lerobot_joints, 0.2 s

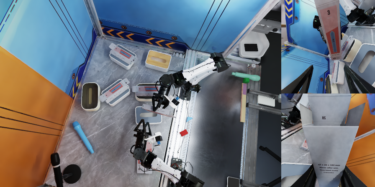R joints 31 59 34 14 -49 -62, 201 -36 254, 16 98 -13, 59 1 81, 48. L joints -19 81 37 43 71 68, 255 50 247, 1 -100 -1, -39 0 -92, 76. Camera 250 190 1299, 6 -28 -96, -98 -20 0
{"right_j1.pos": 31.5, "right_j2.pos": 59.3, "right_j3.pos": 33.9, "right_j4.pos": 13.9, "right_j5.pos": -49.3, "right_j6.pos": -62.2, "right_grip.pos": 51, "left_j1.pos": -18.7, "left_j2.pos": 80.9, "left_j3.pos": 37.4, "left_j4.pos": 42.9, "left_j5.pos": 70.8, "left_j6.pos": 67.6, "left_grip.pos": 81}

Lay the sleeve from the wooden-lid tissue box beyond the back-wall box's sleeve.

{"right_j1.pos": 31.3, "right_j2.pos": 67.2, "right_j3.pos": 34.5, "right_j4.pos": 31.5, "right_j5.pos": -58.9, "right_j6.pos": -66.7, "right_grip.pos": 40, "left_j1.pos": -18.8, "left_j2.pos": 81.2, "left_j3.pos": 37.6, "left_j4.pos": 42.9, "left_j5.pos": 70.4, "left_j6.pos": 67.5, "left_grip.pos": 82}
